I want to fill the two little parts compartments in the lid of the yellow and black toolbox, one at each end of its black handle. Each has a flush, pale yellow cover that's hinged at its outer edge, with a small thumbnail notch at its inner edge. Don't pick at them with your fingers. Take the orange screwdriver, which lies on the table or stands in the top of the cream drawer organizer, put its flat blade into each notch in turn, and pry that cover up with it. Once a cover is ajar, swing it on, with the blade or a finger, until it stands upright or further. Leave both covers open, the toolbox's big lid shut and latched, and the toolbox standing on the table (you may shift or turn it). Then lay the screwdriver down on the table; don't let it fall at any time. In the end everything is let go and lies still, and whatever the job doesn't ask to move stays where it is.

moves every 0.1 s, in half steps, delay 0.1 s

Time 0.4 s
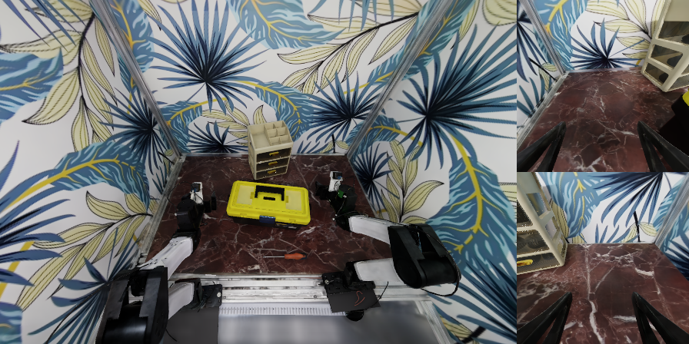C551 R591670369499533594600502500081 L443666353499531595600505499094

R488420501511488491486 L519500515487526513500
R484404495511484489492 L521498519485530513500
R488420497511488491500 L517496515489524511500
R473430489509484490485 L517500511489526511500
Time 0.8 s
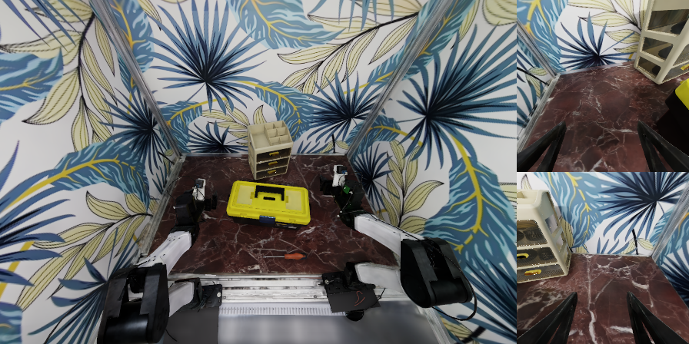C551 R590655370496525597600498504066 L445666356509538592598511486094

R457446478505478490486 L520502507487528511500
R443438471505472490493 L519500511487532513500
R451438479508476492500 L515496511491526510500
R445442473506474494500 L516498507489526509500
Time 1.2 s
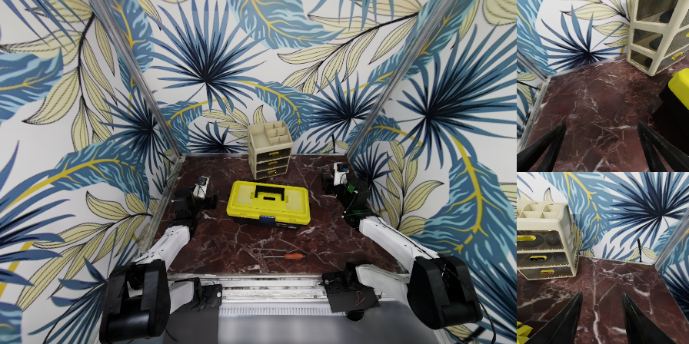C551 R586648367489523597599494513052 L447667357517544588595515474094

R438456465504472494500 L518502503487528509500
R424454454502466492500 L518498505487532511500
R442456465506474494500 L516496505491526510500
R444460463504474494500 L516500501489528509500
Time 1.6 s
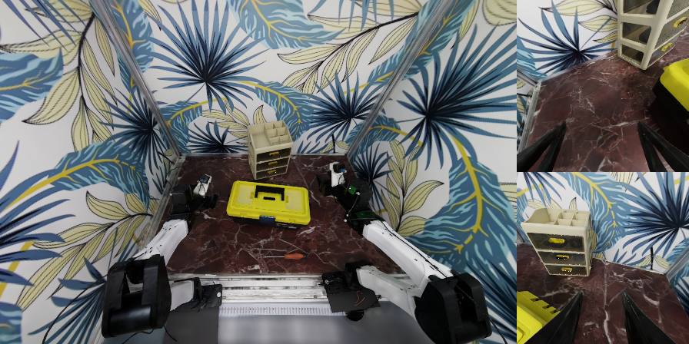C551 R578643362477523595596492525052 L449667358524549583592517463094

R440468457502472494500 L518502499487532509500
R427466446502466494500 L516500499487534509500
R425462438504462494500 L518498497487538509500
R427468434504462494500 L520500491486540507500
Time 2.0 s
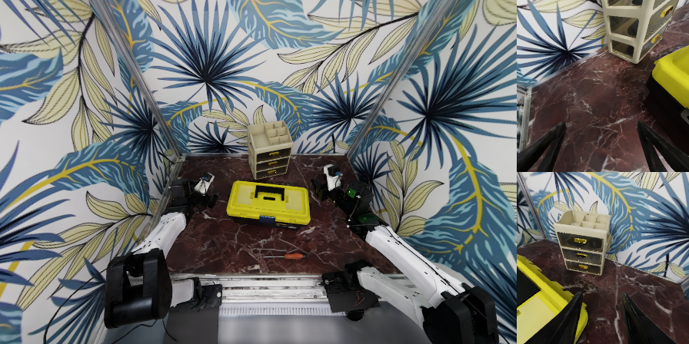C551 R569640356465524591592490538052 L450667359532555577585519451094

R433476434502464494500 L520502491486540507500
R434482430500464494500 L523504487486540505500
R436488427500462494500 L523506483486542505500
R442488429500464494500 L523504481486542503500
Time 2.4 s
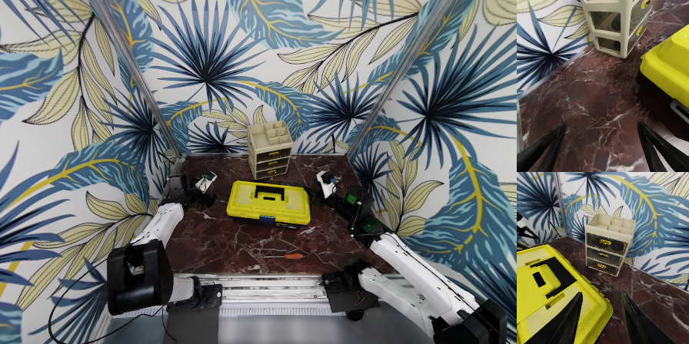C551 R558638346449524582583488555052 L452667359541562567575519437094

R446492427500464494500 L523502481486542503500
R448500423498462492500 L525502477486544501500
R452502425498464494500 L523502475488542499500
R454508421496464492500 L525504473486542497495
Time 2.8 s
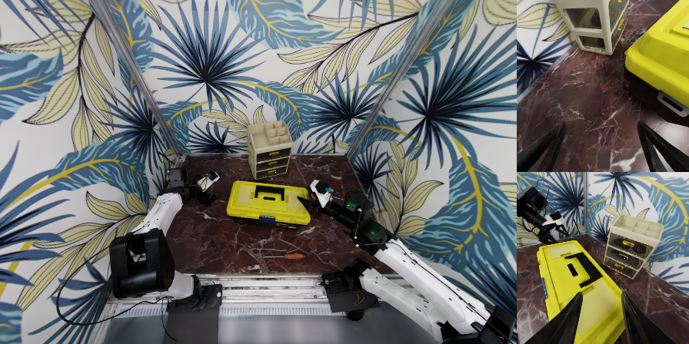C551 R548638333434527570569486571052 L454668358551568553559517421094

R456514418496462492500 L526504471486542497495
R462516422496464492500 L525502473488540497500
R468524420495464490500 L528504469486542495500
R470532416493464488500 L532504466486544495500
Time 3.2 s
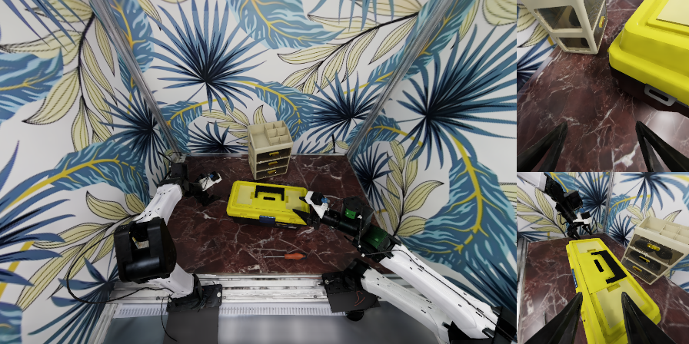C551 R541639322423531556554485583052 L456669357558571540544514411090

R474536421493466488500 L532502468486542493500
R480544419493464486500 L534502462486542493500
R484550419493464484500 L538502460484546491500
R486546425493466484500 L538502462486542491500
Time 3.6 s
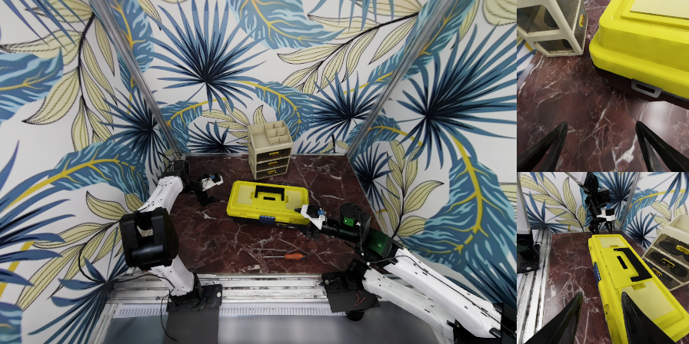C551 R537643310416537541538486591052 L458671355563574525527510404090

R490552423491466482500 L540502460485542489500
R494558424491466480500 L541502452483544489500
R498556430491470482500 L538498456485540489500
R503564434491470478500 L534498458485536489500
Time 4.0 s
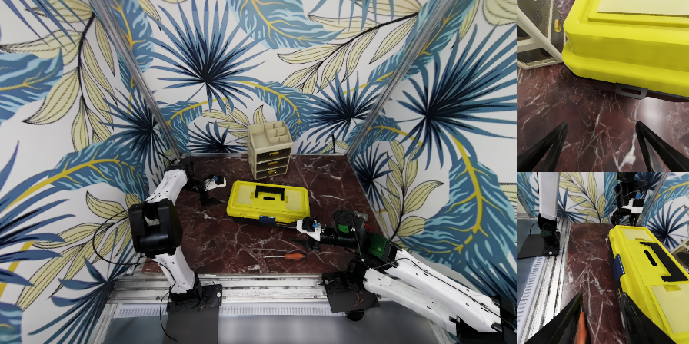C551 R535650299414545525521487597052 L461672353566575510507507400090

R509568436491470474500 L532496458485532489500
R511564444493472476500 L528494463485524489500
R516572453491476472500 L524494467487520489500
R522586461490478467500 L520494469486516491500
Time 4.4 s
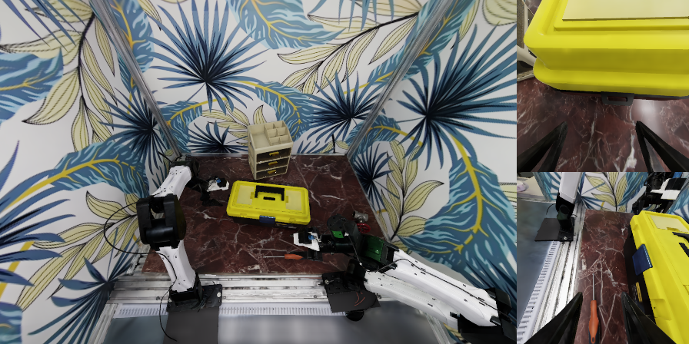C551 R535658291417555513507489599052 L464674350567574498492504400090

R522580467490482469500 L517492475488512491500
R529580477490486467500 L515492477488508491500
R531570488492490470500 L513492479488504493500
R530566494492492470500 L513492483488502493500
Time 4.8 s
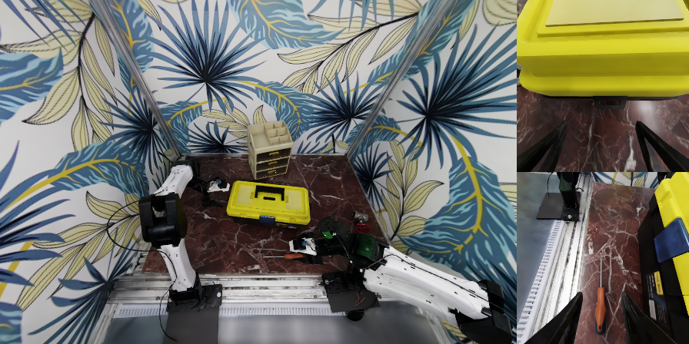C551 R538670288427568504499493600052 L465674349567574494487504401090

R528556495493494476500 L513492483488502493500
R528546499495496480500 L513492483488502493500
R526538503497498482500 L511492485490502493500
R524532503497500484500 L509494488492500494500
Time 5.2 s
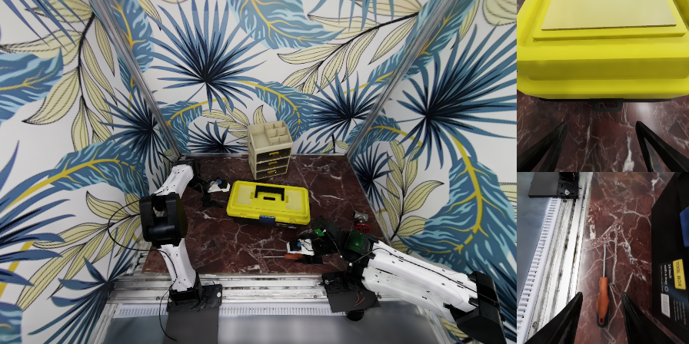C551 R541678289436577500497498600052 L466673348568573492486501401090

R522530503497500486500 L504494494496500496500
R520526501499500488500 L502496498
R518524501499500490500
R518524499497500488500
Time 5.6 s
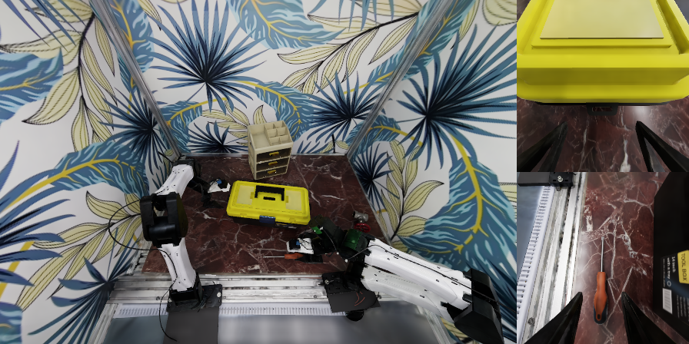C551 R543681290440580500498498600052 L467673347569571490486499401090

R520524501497502488500
R520522501497502488500
R516516499498500492500
R514514497498500492500
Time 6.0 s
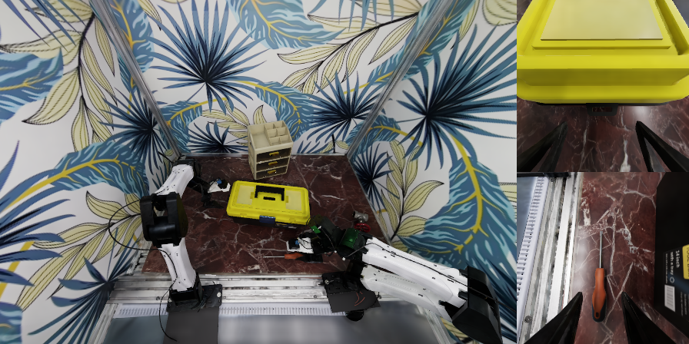C551 R545683291443582500499499600052 L467673347570571490486499401090

R512512495498500494500
R512512495496500494500
R510512493496498496500
R510510493496498496500
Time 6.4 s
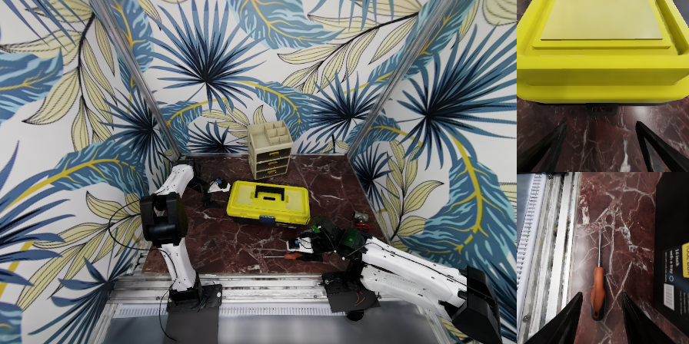C551 R545683291444583501499499600052 L467673347570571490486499401090

R508508492
R506504494
R502502496
hold
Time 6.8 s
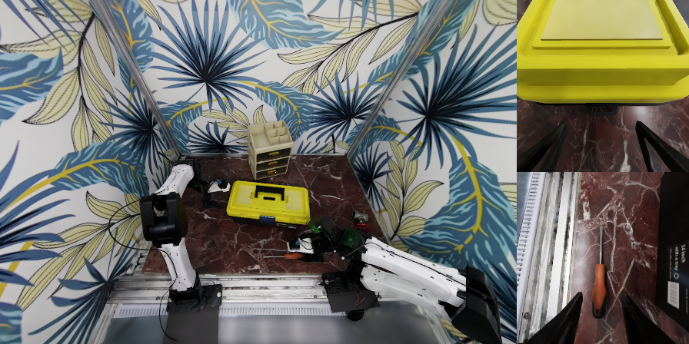C551 R546685291445584499499500600052 L467673347570571490486499401090

hold
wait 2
R482516497500502500500
R466534494
R454546496500504500495
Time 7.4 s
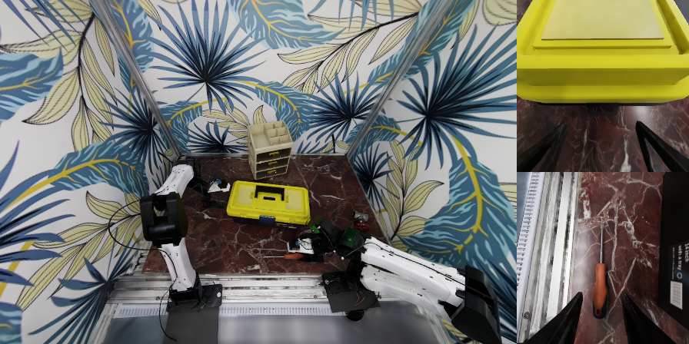C551 R546686290446584498498501600052 L467673347570571490486499401090

R448544507504510504495
R453534518508512506500
R461522524511512511500
R469516524511510511500
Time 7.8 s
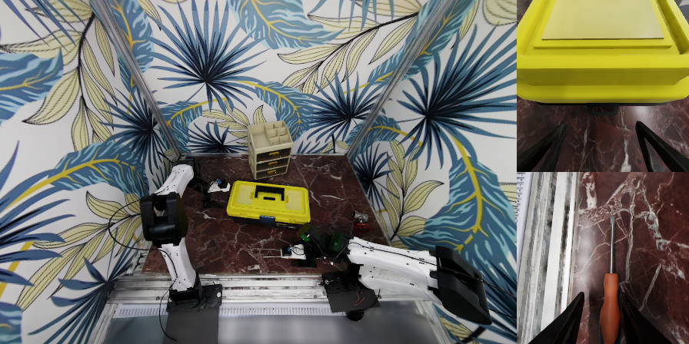C551 R542696287450586494497505600048 L467673347570571490486500401090

R477514521509508511500
R481510517510506509500
R483506515510504507500
R485502513508504504492
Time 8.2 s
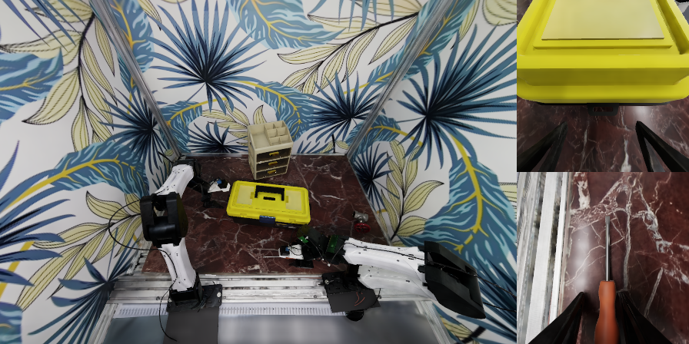C551 R540699288447585497500503600048 L467673347570571490486500401090

R489502511506504502492
R493502510504504502495
R494502506
R496502506
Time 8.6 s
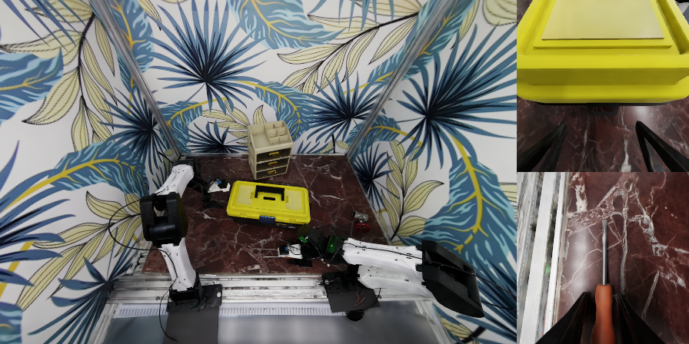C551 R539699289446584499500501600040 L467673347570571490486500401090

R496502506
R496502506502502500461
R496502506502502500461
R498502502502502500480
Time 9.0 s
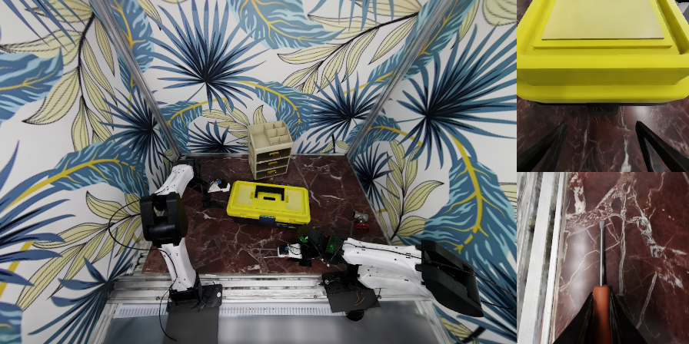C551 R539699289445584500500500600021 L467673347570571490486500401090

R500502500502502498480
R502502500502502498480
R502482500
R504460500
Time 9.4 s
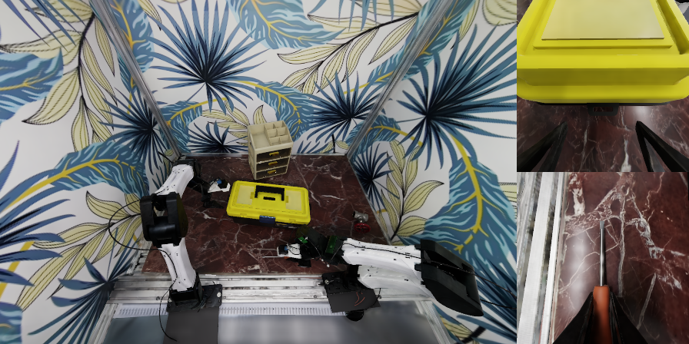C551 R538699289445584501501500600021 L467673347570571490486500401090

R504422500
R494386506
R492404506
R500446500
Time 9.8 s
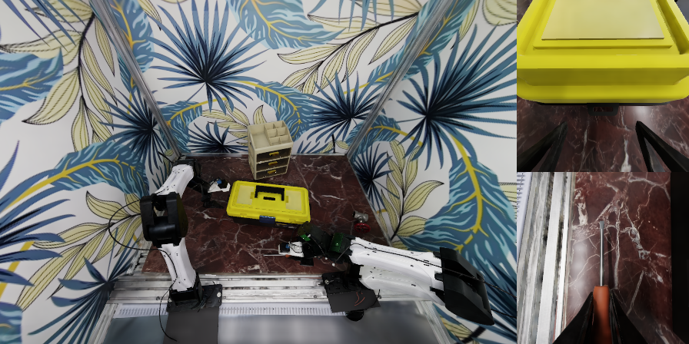C551 R538689290444583502502499600021 L467673347570571490486500401090

R512488493496498494490
R508494494496498496490
R500488500
R494484502
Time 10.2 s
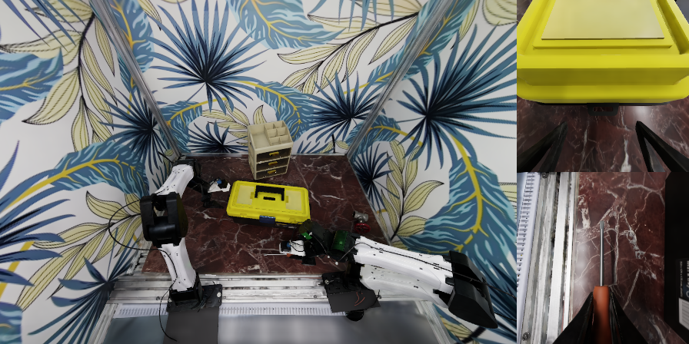C551 R539687289447585500501501600021 L467673347570571490486500401090

R492482504
R490482503
R492484504
R494490502
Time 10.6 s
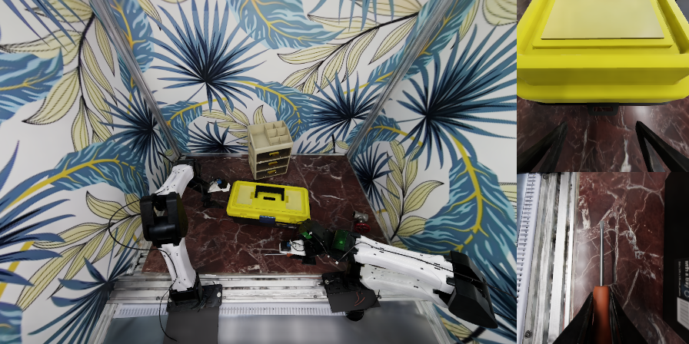C551 R539685289447585500501501600021 L467673347570571490486499401090

R496494500
R498496500
hold
hold
